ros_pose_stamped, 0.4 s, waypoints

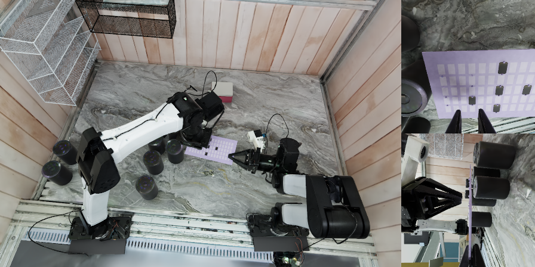R 210 -146 124, 25 96 -9, 7 -11 -99, 1. L 245 -27 145, 8 -11 -99, -31 -95 8, 18. Camera -120 -24 871, 49 -2 -87, -2 -100 1
right_pose: {position: {x: 0.2098, y: -0.1460, z: 0.1244}, orientation: {x: -0.735, y: 0.058, z: -0.120, w: 0.665}}
right_gripper: {position: 0.0007}
left_pose: {position: {x: 0.2451, y: -0.0271, z: 0.1450}, orientation: {x: 0.986, y: -0.156, z: 0.047, w: 0.048}}
left_gripper: {position: 0.0177}

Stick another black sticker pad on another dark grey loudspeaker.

right_pose: {position: {x: 0.2094, y: -0.1458, z: 0.1253}, orientation: {x: -0.734, y: 0.056, z: -0.120, w: 0.666}}
right_gripper: {position: 0.0000}
left_pose: {position: {x: 0.2471, y: -0.0297, z: 0.1394}, orientation: {x: 0.987, y: -0.147, z: 0.042, w: 0.048}}
left_gripper: {position: 0.0190}
